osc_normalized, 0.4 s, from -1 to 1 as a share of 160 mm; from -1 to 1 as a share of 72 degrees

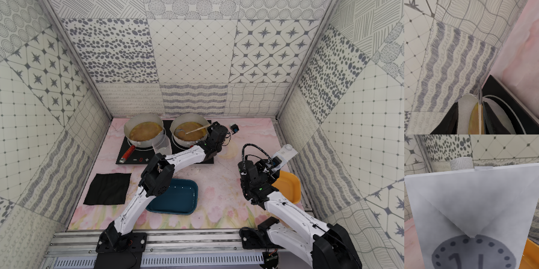R 256 -356 200, 61 -78 -14, -79 -59 -12, 50. L 518 -124 173, 96 -12 -25, -27 -38 -88, 31. Camera -127 -21 890, 63 -2 -78, -2 -100 1

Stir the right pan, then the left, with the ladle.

[-0.001, 0.011, -0.308, -0.020, 0.003, -0.001, 0.86, 0.003, -0.001, -0.003, -0.002, 0.001, 0.002, 0.35]
